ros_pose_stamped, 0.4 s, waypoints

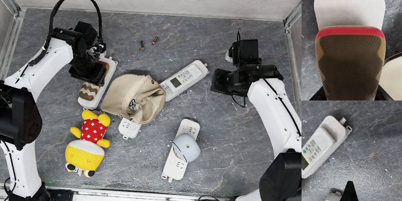R 396 -252 112, 32 13 -94, -10 -98 -17, 0. L 412 184 52, -3 -9 -100, -32 -94 10, 62. Camera 60 -44 841, 34 2 -94, 6 -100 0
right_pose: {position: {x: 0.3957, y: -0.2517, z: 0.1124}, orientation: {x: -0.982, y: 0.065, z: -0.156, w: 0.078}}
right_gripper: {position: 0.0000}
left_pose: {position: {x: 0.4125, y: 0.1835, z: 0.0523}, orientation: {x: 0.986, y: -0.161, z: -0.010, w: 0.049}}
left_gripper: {position: 0.0619}

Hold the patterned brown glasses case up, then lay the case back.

right_pose: {position: {x: 0.3957, y: -0.2517, z: 0.1132}, orientation: {x: -0.983, y: 0.066, z: -0.154, w: 0.076}}
left_pose: {position: {x: 0.4125, y: 0.1837, z: 0.0523}, orientation: {x: 0.986, y: -0.158, z: -0.005, w: 0.050}}
left_gripper: {position: 0.0560}
